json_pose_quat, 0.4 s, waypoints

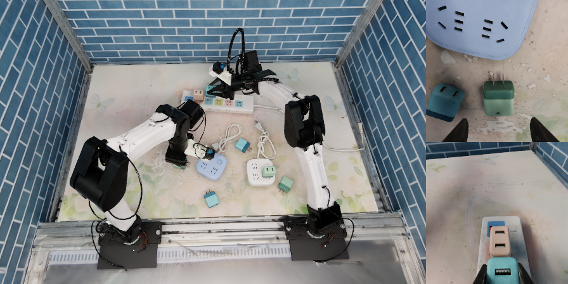R 520 26 100, 11 90 -43, 99 -13 0, 26. L 243 137 77, 0 0 -100, -96 26 0, 59. Camera -131 50 901, 46 -3 -89, -3 -100 1
{"right": {"position": [0.520, 0.026, 0.100], "rotation": [0.355, -0.634, -0.557, -0.401], "gripper": 0.026}, "left": {"position": [0.243, 0.137, 0.077], "rotation": [0.001, 0.607, -0.795, -0.001], "gripper": 0.059}}

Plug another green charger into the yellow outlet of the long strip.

{"right": {"position": [0.519, 0.032, 0.094], "rotation": [0.356, -0.634, -0.559, -0.399], "gripper": 0.000}, "left": {"position": [0.243, 0.136, 0.054], "rotation": [0.001, 0.608, -0.794, 0.000], "gripper": 0.060}}
